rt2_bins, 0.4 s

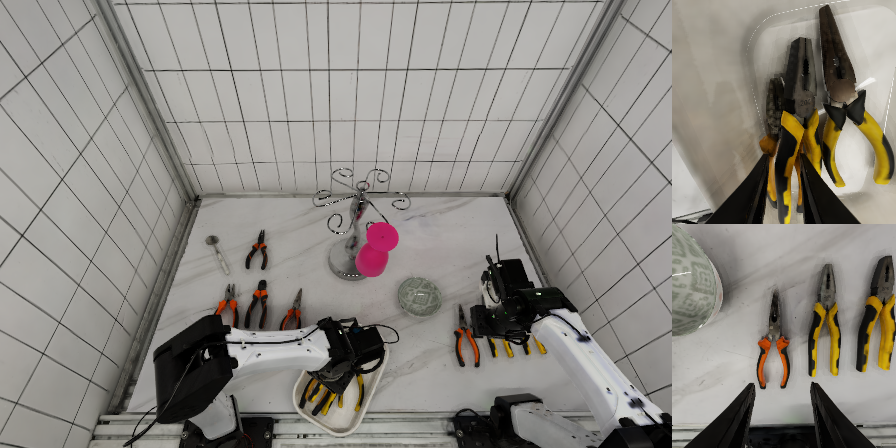R 202 -293 104, 25 -1 -97, -6 -100 -1, 52. L 118 81 39, 13 9 -99, -57 -81 -15, 29. Camera -132 57 884, 65 0 -76, -1 -100 -1

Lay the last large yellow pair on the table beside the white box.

0 125 132 127 128 126 127 111 128 128 128 128 128 128 177
